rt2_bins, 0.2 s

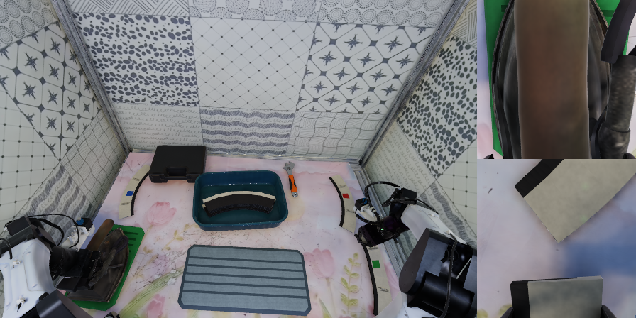R 329 -440 51, 17 9 -98, 39 -92 -1, 56. L 169 454 113, 23 -2 -97, -3 -100 2, 79. Camera -55 14 820, 69 1 -72, 4 -100 2

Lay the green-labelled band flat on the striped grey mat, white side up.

0 123 129 167 126 122 147 134 128 128 128 128 128 128 42
